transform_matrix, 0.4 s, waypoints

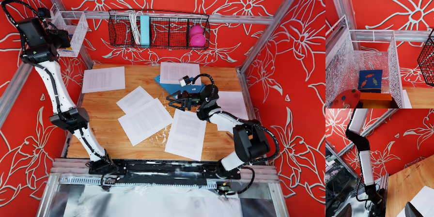R 270 -10 289, -15 99 6, 80 15 -58, 60. L 516 491 446, 94 8 -33, 9 -100 0, 29. Camera -121 23 939, 47 0 -88, 3 -100 2
right matrix: 0.577 0.803 -0.146 0.270 0.039 0.151 0.988 -0.010 0.816 -0.576 0.055 0.289; gripper: 0.060
left matrix: 0.332 0.089 0.939 0.516 0.034 -0.996 0.083 0.491 0.943 0.004 -0.334 0.446; gripper: 0.029

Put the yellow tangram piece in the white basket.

right matrix: 0.573 0.809 -0.132 0.270 0.031 0.139 0.990 -0.010 0.819 -0.572 0.055 0.289
left matrix: 0.344 0.093 0.934 0.518 0.037 -0.996 0.085 0.496 0.938 0.005 -0.346 0.439; gripper: 0.015
